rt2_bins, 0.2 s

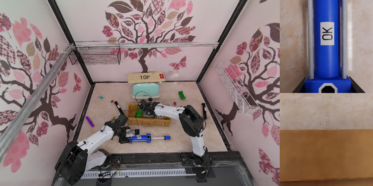R 346 -18 47, 47 -8 -88, -10 -99 4, 27. L 144 148 45, 0 -42 -91, -100 0 0, 54. Camera -128 71 888, 64 -1 -77, -2 -100 -1

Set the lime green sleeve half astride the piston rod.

0 128 128 138 128 129 127 212 128 128 128 128 128 128 136
